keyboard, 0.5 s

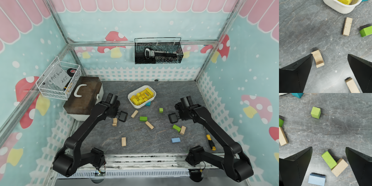R 277 736 380, -12 91 41, 96 0 28, 60. L -153 729 391, 15 90 40, 93 0 -36, 60. Camera 887, 1 78 62, 100 -1 0

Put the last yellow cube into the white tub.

L> a9 f5 s14 q1
